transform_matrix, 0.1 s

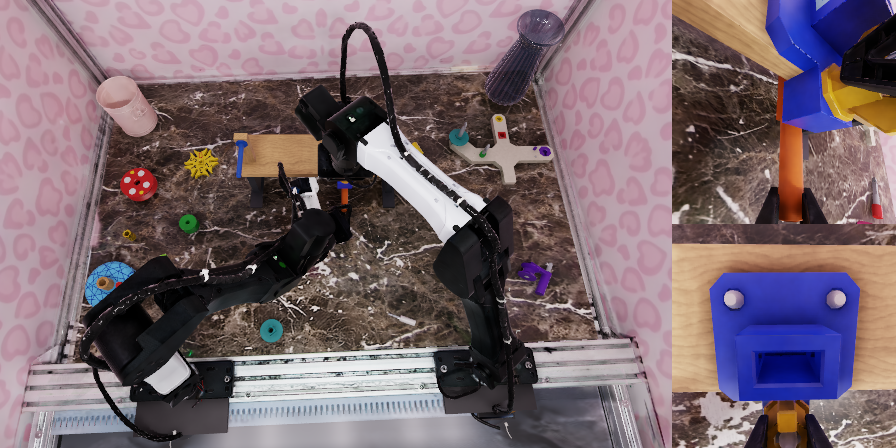R 390 -38 143, 24 -2 -97, -4 -100 1, 23. L 326 -33 88, 71 -51 -49, -3 -71 70, 13. Camera 5 -2 879, 34 -1 -94, -4 -100 0
right matrix: 0.969 -0.040 0.243 0.390 -0.035 -0.999 -0.023 -0.038 0.244 0.013 -0.970 0.143; gripper: 0.023
left matrix: 0.704 -0.033 0.709 0.326 0.480 -0.713 -0.511 -0.033 0.523 0.700 -0.486 0.088; gripper: 0.013

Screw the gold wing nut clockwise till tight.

right matrix: 0.931 -0.267 0.247 0.389 -0.258 -0.964 -0.071 -0.038 0.257 0.003 -0.966 0.144; gripper: 0.011
left matrix: 0.710 -0.033 0.703 0.325 0.477 -0.712 -0.515 -0.034 0.518 0.701 -0.490 0.085; gripper: 0.000
